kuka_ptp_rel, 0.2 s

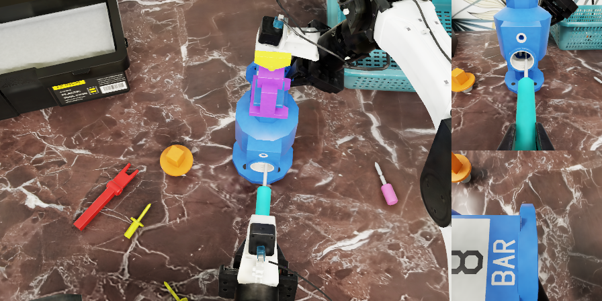R joints 13 135 122 -64 -32 -66, 470 -97 97, 4 56 -83, 99 -11 -3, 9. L joints -80 108 51 7 -66 -47, 217 -42 95, 94 -10 -32, -10 -99 1, 20. Camera 7 -2 857, 41 1 -91, 0 -100 -1

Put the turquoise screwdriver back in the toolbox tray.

R: PTP_REL {A1 -0.05, A2 -0.40, A3 -0.76, A4 0.73, A5 -0.16, A6 0.80}
R: GRIP(0.0)
L: PTP_REL {A1 -0.04, A2 -0.03, A3 -0.06, A4 -0.04, A5 0.04, A6 -0.08}
L: GRIP(0.0)
